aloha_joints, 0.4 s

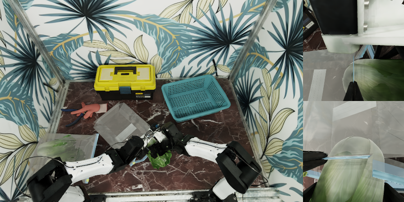R joints 39 91 42 -5 -23 10, 243 -22 60, 16 65 -75, 63 -65 -43, 93. L joints -55 84 37 6 -17 5, 262 20 103, 65 -43 -63, -69 -68 -25, 1. Camera -97 2 996, 56 -2 -83, -3 -100 1
[-0.961, 1.458, 0.653, 0.111, -0.296, 0.096, 0.01, 0.680, 1.593, 0.739, -0.095, -0.403, 0.183, 0.99]

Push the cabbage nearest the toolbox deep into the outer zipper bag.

[-0.967, 1.476, 0.655, 0.110, -0.271, 0.065, 0.00, 0.613, 1.396, 0.783, -0.370, -0.439, 0.117, 1.00]
